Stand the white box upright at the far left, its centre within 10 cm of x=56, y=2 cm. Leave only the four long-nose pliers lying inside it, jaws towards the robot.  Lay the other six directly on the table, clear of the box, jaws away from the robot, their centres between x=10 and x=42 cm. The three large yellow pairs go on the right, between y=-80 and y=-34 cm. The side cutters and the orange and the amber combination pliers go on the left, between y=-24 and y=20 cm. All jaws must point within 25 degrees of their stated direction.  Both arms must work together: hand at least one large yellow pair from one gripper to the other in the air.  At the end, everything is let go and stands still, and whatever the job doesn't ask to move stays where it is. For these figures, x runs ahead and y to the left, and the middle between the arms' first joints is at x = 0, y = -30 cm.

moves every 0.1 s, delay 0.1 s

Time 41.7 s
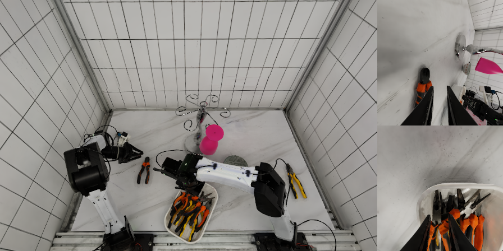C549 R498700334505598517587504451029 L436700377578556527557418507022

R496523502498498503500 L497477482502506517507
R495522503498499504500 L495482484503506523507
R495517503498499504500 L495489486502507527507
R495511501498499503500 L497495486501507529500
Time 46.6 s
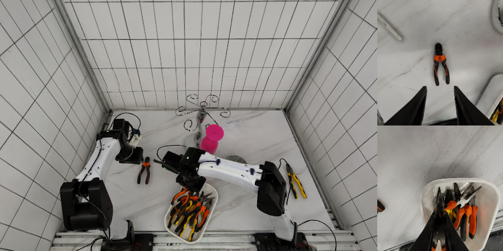C549 R498693333503599511586503449017 L437688361514597520598488487047

R496489501501500504490
R497495502
R497501501
R499504500
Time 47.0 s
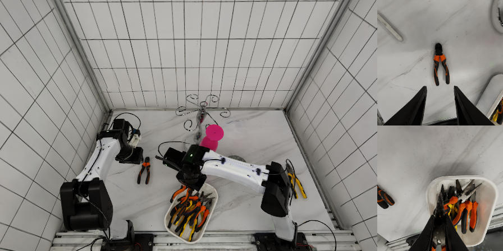C549 R498688333498599512585508448017 L437688361514597520598488487047

R500505500
R500505500
R500505500
R500505500
R500504500
R500504500
R500504500
R500504500
R500504500
R500503500
hold
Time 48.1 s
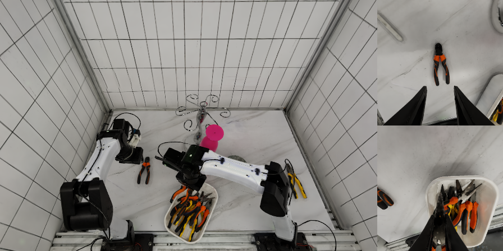C549 R498689333499599512585507448017 L437688361514597520598488487047

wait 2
R514500494
R528500489502499500490
R532496487
R533485491505497503490
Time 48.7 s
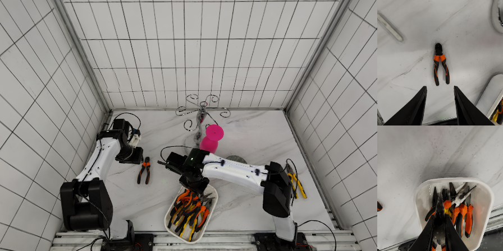C549 R504694331504599509585502448017 L437688361514597520598488487047

R531481496508495505490
R535488497508494503490
R539493501508493501490
R540495505510492500490
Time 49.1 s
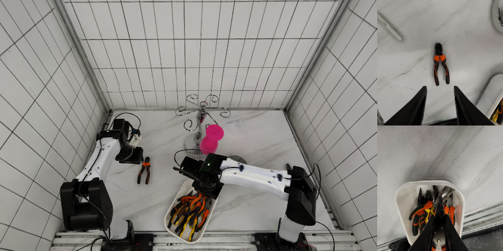C549 R515692327502599512587504451017 L437688361514597520598488487047

R541497507511491499490
R541497511511490499490 L510501490500503500500
R540497516511490500490 L521501480499505500500
R540498519511490499490 L529500473499507500500
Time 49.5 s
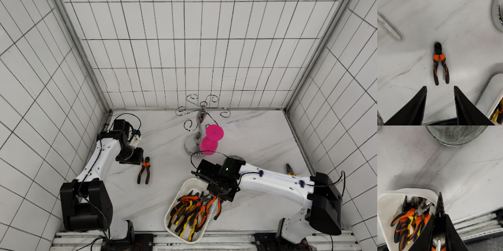C549 R529693327503598518590505457017 L438689359515597519598488485047

R540498521512489499490 L531497472499507500500
R539498523512488498490 L529499470499506500500
R538499524512488498490 L527501469498505501500
R537499526512487497490 L527502468497505501500
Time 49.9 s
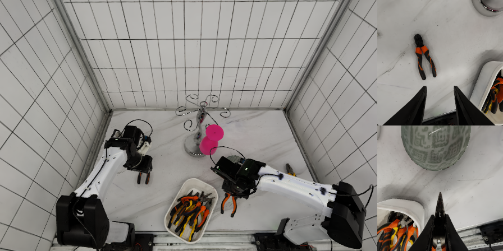C549 R544695332504597524593506464017 L450688350518597518596487474047

R536499526512487497490 L527501469497504502500
R531498525511488497490 L523501473498503502500
R530498525511487497490 L522502472498503502500
R531499526512487497490 L522502472498503502500
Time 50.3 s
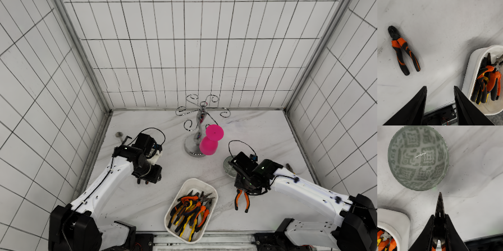C549 R556697338504595530596505471017 L460688340520597515593486465047

R525498523511489498490 L518502477498502502500
R525497523510488498490 L519502477498501502500
R524497526511487499490 L521502475498501503500
R519497522509489499490 L516502480499501503500
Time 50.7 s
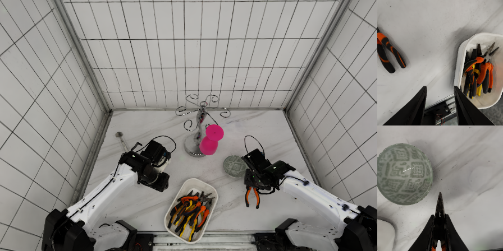C549 R567699343505593536597504478017 L469688332521597512590485459047

R520500522511487499490 L517501479499501502500
R520503524512485499490 L518502478499501502500
R517502522511488499490 L515502482
R512508521510489500490 L517502481499501503500
